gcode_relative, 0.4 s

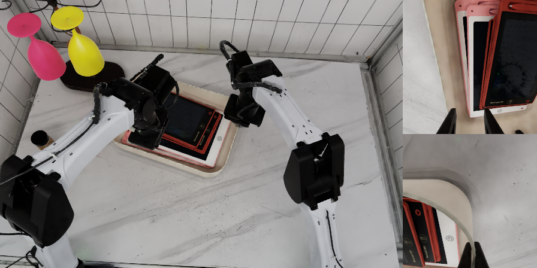R 436 -103 70, 0 7 -100, -30 -95 -6, 3. L 353 127 130, 13 -5 -99, 94 -30 14, 29. Camera 14 -3 877, 43 1 -90, 5 -100 1

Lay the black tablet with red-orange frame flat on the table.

T1 G91 G1 X0.0 Y-0.2 Z2.0 A0.0 B0.0 C0.0 S0.0
T2 G91 G1 X38.8 Y2.3 Z-12.5 A-0.8 B-2.2 C-4.9 S29.8
